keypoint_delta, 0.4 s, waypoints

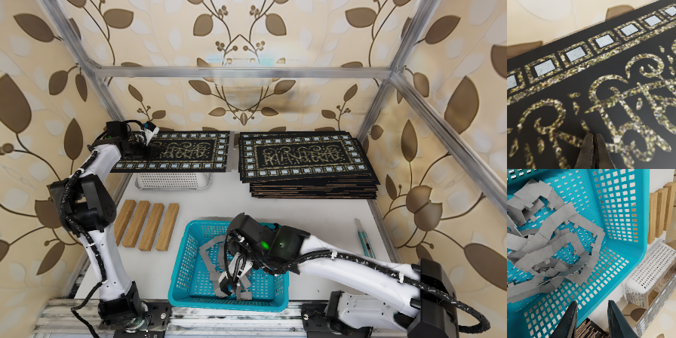R -60 630 210, -52 81 26, -73 -58 36, 27. L -412 643 638, 38 67 64, 87 -1 -50, 0. Camera 798, 0 77 64, 100 1 0

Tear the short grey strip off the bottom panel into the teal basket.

R497504501507505495499501499 L497509500495504497495504496
